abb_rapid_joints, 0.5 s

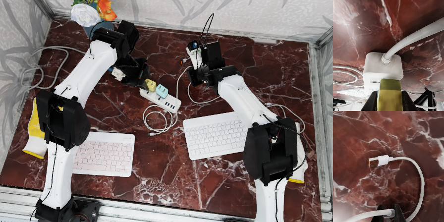R joints 22 140 110 -27 -5 -9, 545 -62 24, 47 30 -83, 54 -84 0, 14. L joints -14 144 131 -75 28 -95, 457 111 59, -10 -46 -88, 98 -17 -2, 28. Camera 141 2 777, 29 3 -96, 12 -99 0
T_ROB_R: MoveAbsJ [21.9,140.1,110.4,-27.4,-5.5,-8.7], vmax, fine, tool0;
T_ROB_R: g_MoveTo 13.6;
T_ROB_L: MoveAbsJ [-13.8,143.8,130.6,-75.3,27.8,-94.8], vmax, fine, tool0;
T_ROB_L: g_MoveTo 27.7;

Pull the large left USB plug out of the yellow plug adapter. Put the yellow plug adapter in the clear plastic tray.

T_ROB_R: MoveAbsJ [21.7,140.6,110.7,-27.0,-5.3,-8.0], vmax, fine, tool0;
T_ROB_R: g_MoveTo 0.0;
T_ROB_L: g_MoveTo 0.0;
